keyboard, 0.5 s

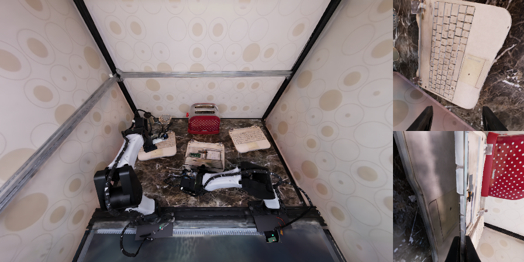R 44 731 311, 15 48 86, 6 -87 48, 4. L -281 643 421, -7 92 38, 36 38 -85, 60. Camera 799, 0 77 64, 100 0 0

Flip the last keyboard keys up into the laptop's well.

R> a1 r5 s1 x4
